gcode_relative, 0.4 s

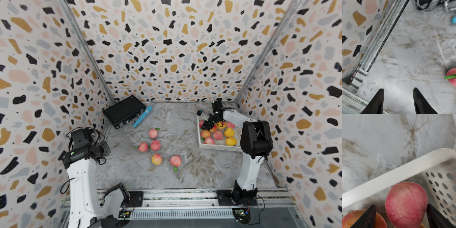R 455 -205 53, 26 33 -91, 85 -52 5, 71. L 199 421 175, 42 24 -87, 51 -86 1, 40. Camera -57 65 790, 64 -2 -77, -1 -100 2

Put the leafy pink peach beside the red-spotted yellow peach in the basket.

T1 G91 G1 X-33.6 Y0.4 Z58.8 A-1.8 B0.8 C1.1 S71.8
T2 G91 G1 X0.0 Y0.0 Z0.0 A0.0 B0.0 C0.0 S40.1
